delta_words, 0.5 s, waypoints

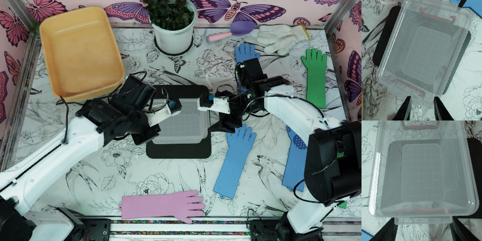R 99 777 324, -65 76 -3, -2 2 100, 69. L -71 720 279, 34 90 28, 40 13 -91, 32. Camera 864, 1 93 38, 100 -1 0

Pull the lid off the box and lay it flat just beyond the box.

R right 1 down 1 away 3 tipaway 1 tipright 1 close 14 L right 37 down 9 near 35 tipnear 6 cw 23 tipright 2
